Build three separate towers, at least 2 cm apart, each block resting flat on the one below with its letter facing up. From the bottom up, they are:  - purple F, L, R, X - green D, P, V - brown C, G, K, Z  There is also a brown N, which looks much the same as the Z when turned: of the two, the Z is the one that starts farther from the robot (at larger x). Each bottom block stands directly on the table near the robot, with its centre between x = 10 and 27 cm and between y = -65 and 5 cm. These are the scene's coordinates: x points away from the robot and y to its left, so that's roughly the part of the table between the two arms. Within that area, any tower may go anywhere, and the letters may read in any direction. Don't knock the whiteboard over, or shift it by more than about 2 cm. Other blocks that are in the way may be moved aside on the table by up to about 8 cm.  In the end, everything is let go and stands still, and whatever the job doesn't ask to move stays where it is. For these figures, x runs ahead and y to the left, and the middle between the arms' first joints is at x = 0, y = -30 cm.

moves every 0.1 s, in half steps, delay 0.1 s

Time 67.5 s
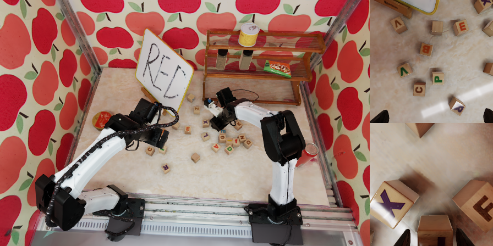C560 R535734386475593526575502566049 L468695348517591539590502456095

hold
hold
R500500500500498500468
R498500500500498500468
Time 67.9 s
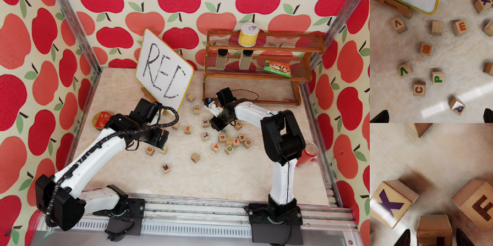C560 R535734386475593526575501566034 L468695348517591539590502456095

R498500500500498500483
R500500500500500500488
R498500500500498500488
R498500500500498500488
R501492494494500497490 L491506506502508500460
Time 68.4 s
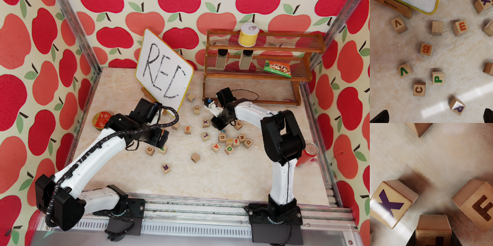C560 R535734386475593526575501566030 L468695348517591539590502456095

R503486486491500496490 L481512513502514500460
R498464489493500497490 L474542517502514500471
R493444497494500497490 L470570517500512500492
R489432506 L477582514500512500500
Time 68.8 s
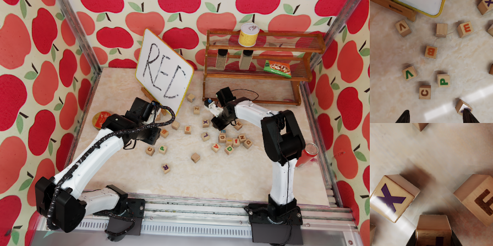C560 R536732384477595522575503566030 L463699351518590539589503454048

R491430502504502501490 L486582511500510500500
R496436491506502501490 L491578515500508498500
R497440483506500503490 L493580513498506500500
R506436458509500504490 L493580505494504501500
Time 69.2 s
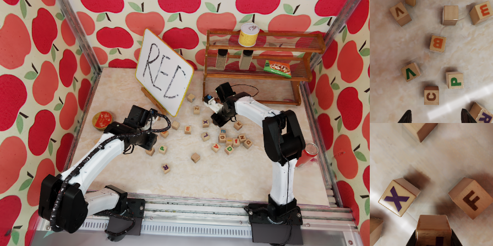C560 R535728385477595522575502566030 L460712351517591538587504452048

R514438436509502504490 L494578497491504502500
R517444424507502503490 L495568493492504500500
R510448429509502504490 L494554491492502500500
R505458430509502506490 L496544491492500500500
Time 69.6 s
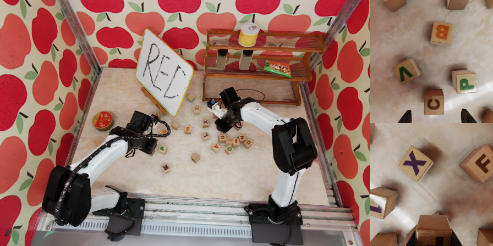C560 R539723373477595523575502566030 L459722350516593534587503451048

R507466422509502504490 L496538491492500500500
R502468445509502504490 L496532489492502500500
R494468448509502504490 L496528487492502500500
R486470444509500506490 L496522489494500501500
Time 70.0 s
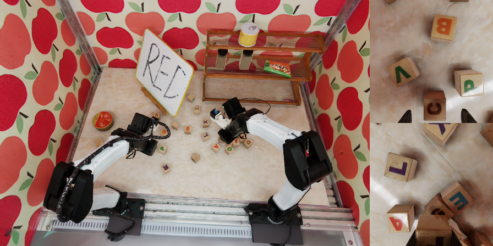C560 R540722362477595523575502566030 L459724350515593534587503451048

R484476424507500505490 L496520489494500501500
R488474445507500505490 L494520487492500500500
R477474451509504506490 L494520487492500500500
R467478449509504506490 L496516489492500500500
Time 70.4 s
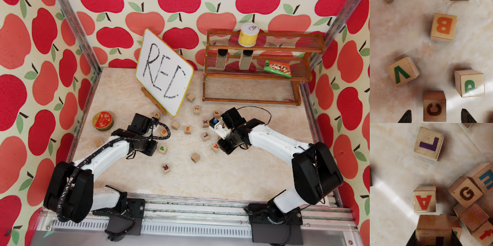C560 R539722351477595522574502567030 L458725350515593533587503451048

R459484429507504503490 L498510491
R469480451507504505490 L499504496
R464480463507508505490
R454484465507510505490
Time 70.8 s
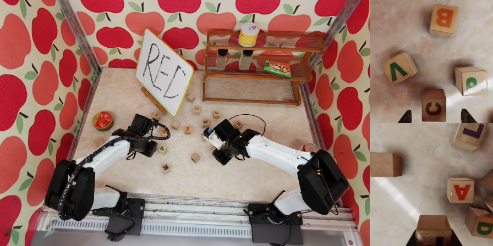C560 R532722340476595522572503569030 L458726349515594531587502451048

R442490450507508505490
R454488463505508505490
R455492471505510505490
R446494473505512505490
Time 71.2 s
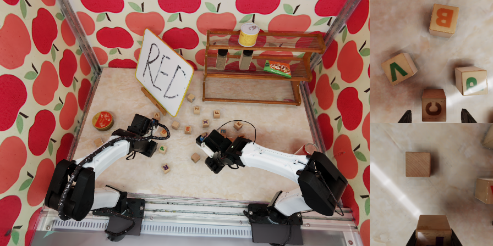C560 R525723332476595522572502569030 L458726349516594531587502451048

R433498467505510505490
R424498469505508505490
R430492484509510508490
R436488496508510510490
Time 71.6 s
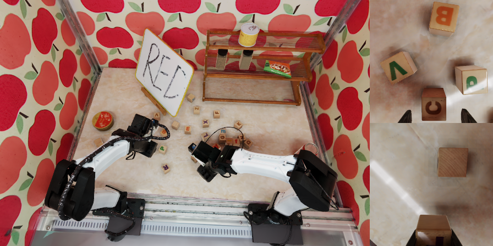C560 R516727325478595521572501570030 L458726349515594530587502451048

R455484502508510510490
R466490508508508510490
R474496509509506508490
R478502510507504507490
